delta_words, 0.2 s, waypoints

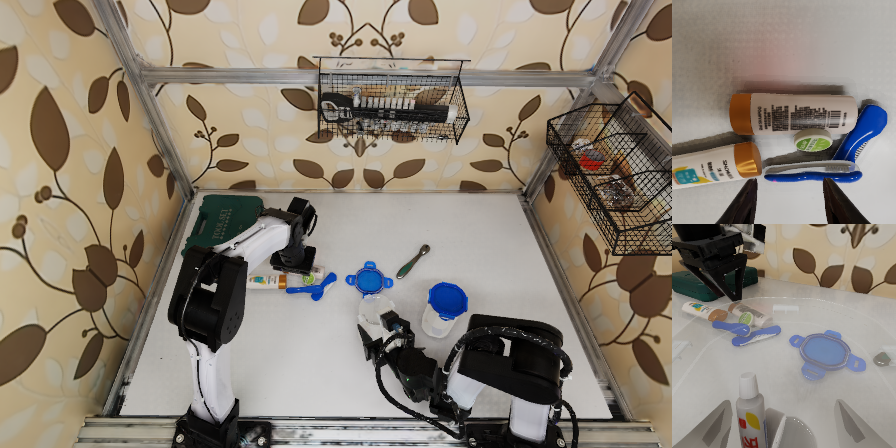R 93 810 371, -43 22 88, 90 -1 44, 71. L -102 811 520, 2 98 19, 98 2 -20, 49. Camera 885, 0 77 64, 100 0 0

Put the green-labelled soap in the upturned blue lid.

R right 7 down 2 away 1 cw 2 close 10 L left 1 ccw 1 open 1
